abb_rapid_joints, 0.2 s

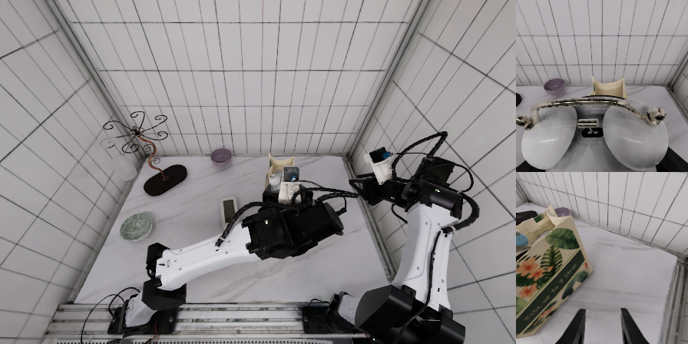R joints -34 77 82 -58 -51 -44, 328 -367 313, 74 44 -51, 49 -87 -2, 32. L joints -77 129 144 -65 -69 -48, 272 -135 349, 96 -1 -28, -1 -100 1, 78. Camera -54 -59 800, 65 0 -76, 0 -100 0
T_ROB_R: MoveAbsJ [-33.6,76.6,82.1,-58.3,-51.0,-44.4], vmax, fine, tool0;
T_ROB_R: g_MoveTo 32.0;
T_ROB_L: MoveAbsJ [-76.8,128.6,144.3,-65.4,-68.7,-48.0], vmax, fine, tool0;
T_ROB_L: g_MoveTo 77.8;

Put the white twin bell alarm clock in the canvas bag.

T_ROB_R: g_MoveTo 32.7;
T_ROB_L: MoveAbsJ [-77.4,136.3,153.7,-75.3,-71.2,-53.5], vmax, fine, tool0;
T_ROB_L: g_MoveTo 71.8;
